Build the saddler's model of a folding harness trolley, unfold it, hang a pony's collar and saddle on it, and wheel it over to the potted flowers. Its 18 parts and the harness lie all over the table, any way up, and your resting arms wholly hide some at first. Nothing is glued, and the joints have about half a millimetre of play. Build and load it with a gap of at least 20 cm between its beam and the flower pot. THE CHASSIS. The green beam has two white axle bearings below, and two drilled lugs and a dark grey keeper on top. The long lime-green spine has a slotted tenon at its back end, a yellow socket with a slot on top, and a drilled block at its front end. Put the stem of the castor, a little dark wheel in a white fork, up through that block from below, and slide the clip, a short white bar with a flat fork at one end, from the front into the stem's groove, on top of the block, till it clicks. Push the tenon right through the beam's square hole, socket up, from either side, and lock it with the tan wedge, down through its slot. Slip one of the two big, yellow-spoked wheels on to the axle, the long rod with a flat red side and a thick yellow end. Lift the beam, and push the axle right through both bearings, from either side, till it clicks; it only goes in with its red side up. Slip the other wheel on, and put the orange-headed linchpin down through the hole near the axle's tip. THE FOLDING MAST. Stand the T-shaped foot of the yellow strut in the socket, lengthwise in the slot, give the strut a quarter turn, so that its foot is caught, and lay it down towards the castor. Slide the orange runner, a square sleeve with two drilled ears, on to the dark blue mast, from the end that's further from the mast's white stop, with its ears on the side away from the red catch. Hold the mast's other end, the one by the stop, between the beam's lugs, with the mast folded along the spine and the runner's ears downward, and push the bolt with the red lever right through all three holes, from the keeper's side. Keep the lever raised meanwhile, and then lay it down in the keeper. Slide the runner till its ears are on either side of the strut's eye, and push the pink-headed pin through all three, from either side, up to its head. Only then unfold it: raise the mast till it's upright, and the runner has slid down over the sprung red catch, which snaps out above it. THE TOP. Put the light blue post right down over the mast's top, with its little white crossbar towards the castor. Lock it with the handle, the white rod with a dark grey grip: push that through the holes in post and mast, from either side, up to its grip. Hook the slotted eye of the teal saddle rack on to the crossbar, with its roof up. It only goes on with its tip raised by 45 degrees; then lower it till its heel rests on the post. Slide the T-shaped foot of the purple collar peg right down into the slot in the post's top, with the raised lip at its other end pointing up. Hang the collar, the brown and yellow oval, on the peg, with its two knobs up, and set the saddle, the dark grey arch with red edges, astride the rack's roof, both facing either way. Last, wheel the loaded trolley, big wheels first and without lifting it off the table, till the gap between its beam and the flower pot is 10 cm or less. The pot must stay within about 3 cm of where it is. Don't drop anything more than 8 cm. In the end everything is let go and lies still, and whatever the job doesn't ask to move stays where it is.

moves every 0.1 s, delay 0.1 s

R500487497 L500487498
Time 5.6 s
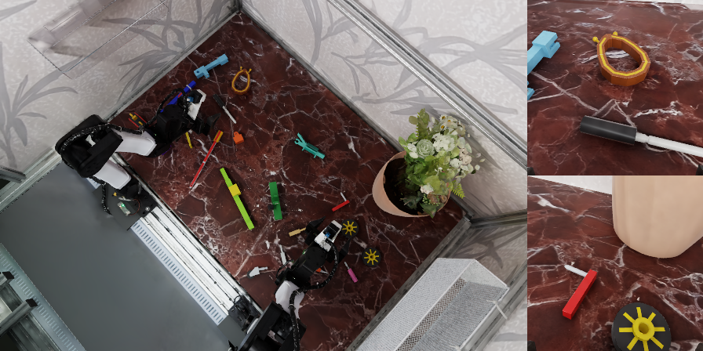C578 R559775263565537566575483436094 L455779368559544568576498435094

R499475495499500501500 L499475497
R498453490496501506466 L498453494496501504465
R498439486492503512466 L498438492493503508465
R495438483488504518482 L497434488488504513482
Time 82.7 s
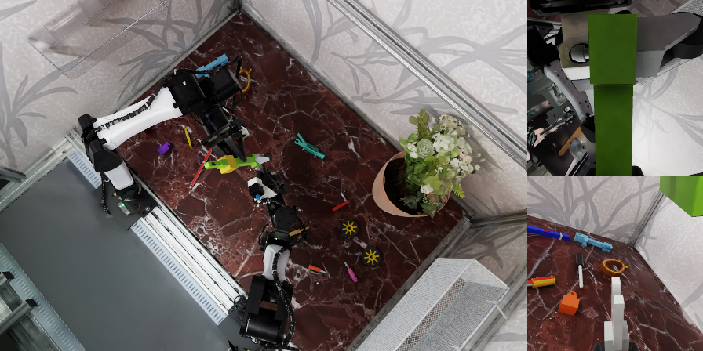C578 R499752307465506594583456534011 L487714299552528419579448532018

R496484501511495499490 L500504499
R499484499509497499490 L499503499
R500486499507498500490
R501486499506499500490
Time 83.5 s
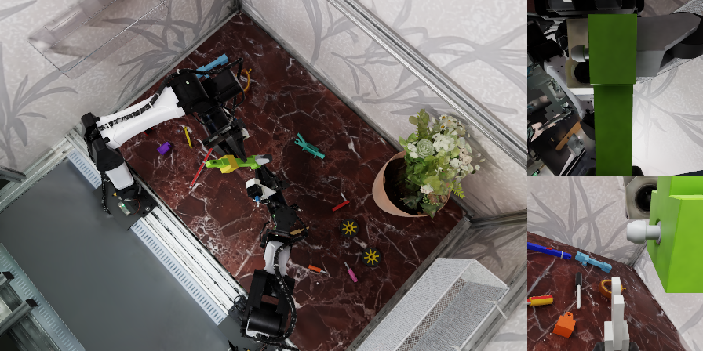C578 R497748308460499592581452535011 L487715299551527418580450533018

R502488498504500500490
R502490498504500500490
R502490498504500500490
R502490498504500500490
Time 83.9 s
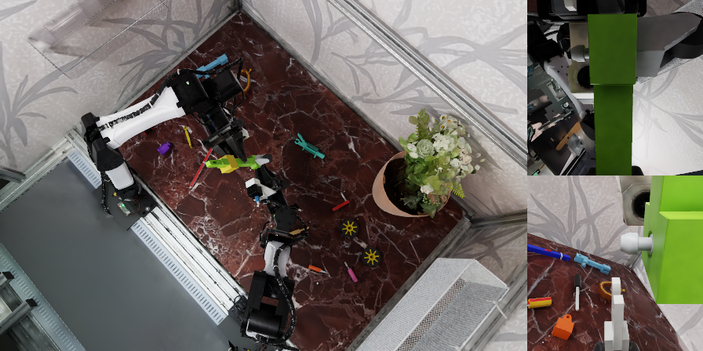C578 R497747308460498592581452534011 L487715299551527418580450533018

R502490499504500500490
R501491499504500500490
R500493499
R500496499
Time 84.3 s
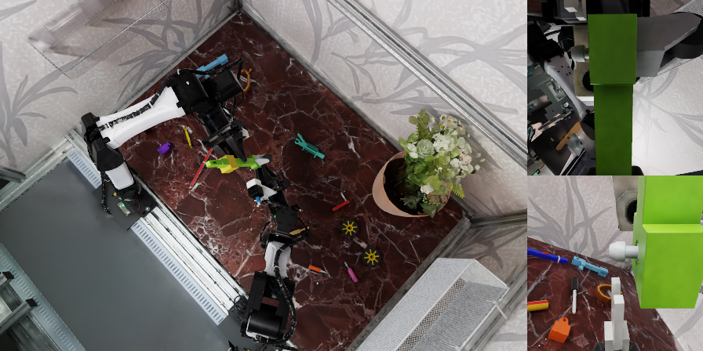C578 R497745308460496591581451533011 L487715299551527418580450533018

hold
hold
hold
R500502500
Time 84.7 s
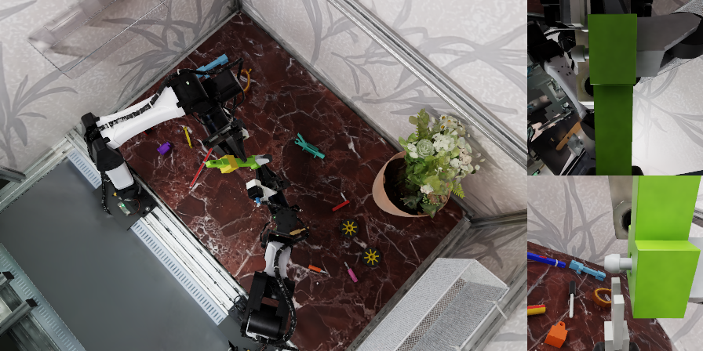C578 R497744307460494591581450532011 L487715299551527418580450533018

R500502500
R500502500
R500502500
R500502500
R500502500
R500502500
R499501500
R497499501500501500490
R497499501
R498499501500502500490
hold
R499500501499503500490
R498501501499503500490
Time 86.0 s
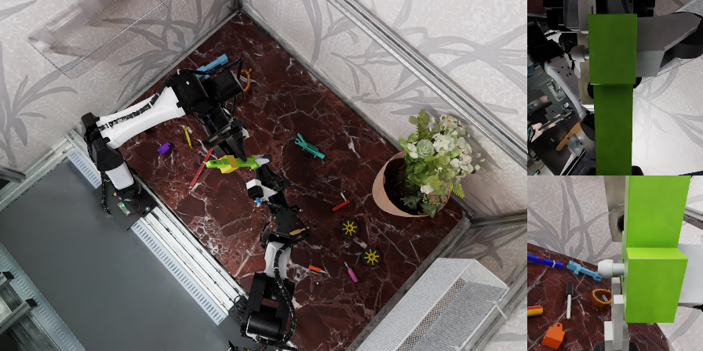C578 R498743307461494592581450531011 L487715299551527418580450533018

R498501501499503500490
R498502501500503500490
R499503501499503500490
R499502500
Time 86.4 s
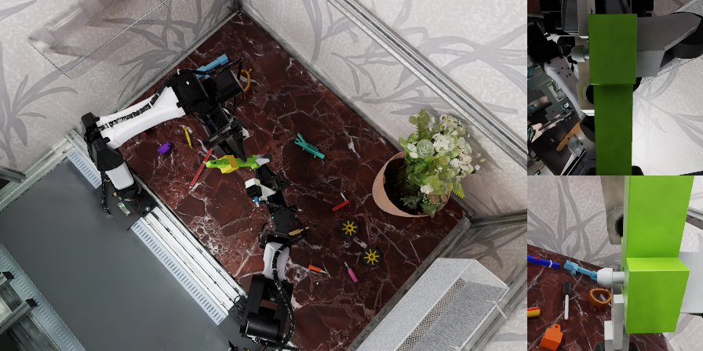C578 R497743308463494593582451529011 L487715299551527418580450533018

R500500501500502500490
R500499500500502500490
R500499500500502500490
R499498500
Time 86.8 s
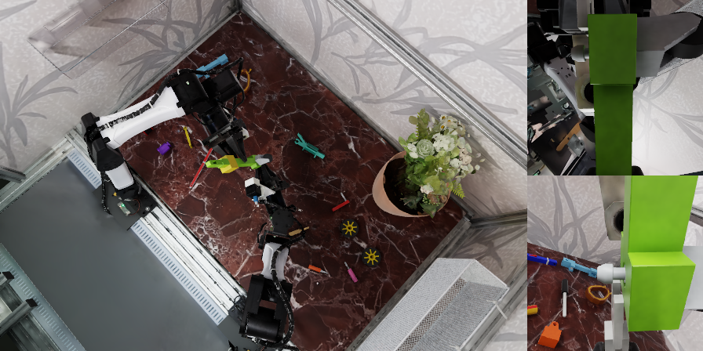C578 R497743308466494594583451527011 L487715299551527418580450533018

R499498501500502500490
hold
hold
hold
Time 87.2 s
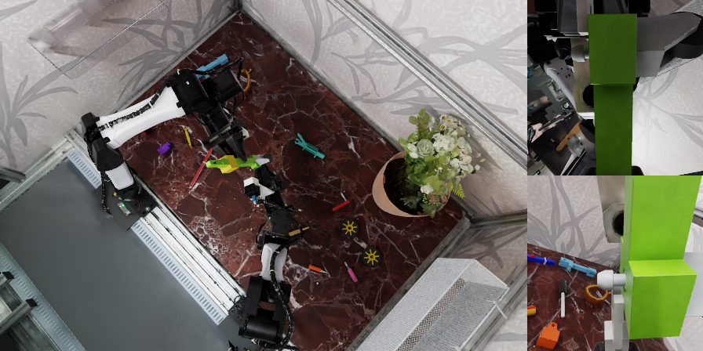C578 R497743308467494594583451526011 L487715299551527418580450533018

hold
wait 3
R500498500
R500498499
R499497499
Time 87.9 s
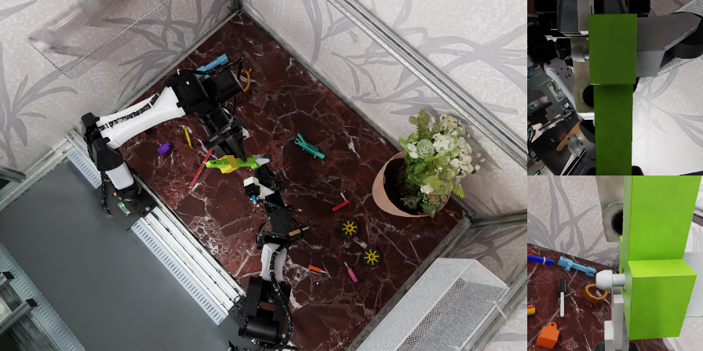C578 R497743308468495594583451526011 L487715299551527418580450533018

R499496499
R499495499
R500497499
R501497500
